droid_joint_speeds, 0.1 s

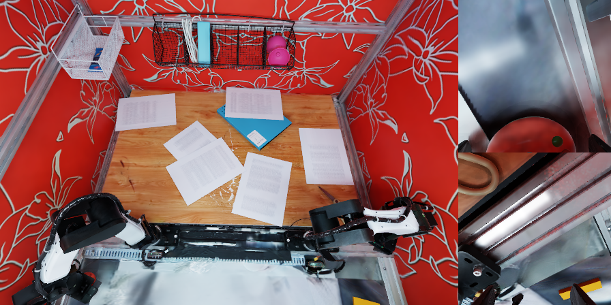R joints -82 67 46 -69 11 -48, -6 -471 94, -17 -1 -98, -56 -82 11, 60. L joints 129 87 43 -35 -2 -32, -171 513 18, -15 12 -98, 34 94 7, 94. Camera -121 23 939, 47 0 -88, 3 -100 2

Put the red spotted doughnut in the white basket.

[-0.72, -0.01, 0.00, 0.05, -0.04, 0.03, 0.38, 0.00, 0.00, 0.00, 0.00, 0.00, 0.00, 0.01]
